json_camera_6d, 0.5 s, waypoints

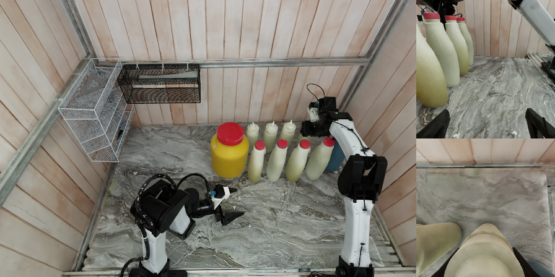R 462 -32 1060, 0 15 99, 100 -2 0, 58. L 107 234 849, 98 -13 13, 19 74 -64, 90. Camera 911, -3 -66 -75
{"right": {"position": [0.462, -0.032, 1.060], "rotation": [-0.015, -0.989, 0.150, 1.000, -0.015, -0.002], "gripper": 0.058}, "left": {"position": [0.107, 0.234, 0.849], "rotation": [0.010, -0.656, -0.755, 0.187, 0.743, -0.643], "gripper": 0.090}}

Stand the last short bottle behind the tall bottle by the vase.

{"right": {"position": [0.465, -0.030, 1.061], "rotation": [-0.012, -0.988, 0.153, 1.000, -0.013, -0.003], "gripper": 0.017}, "left": {"position": [0.106, 0.237, 0.848], "rotation": [0.018, -0.660, -0.751, 0.179, 0.741, -0.647], "gripper": 0.090}}
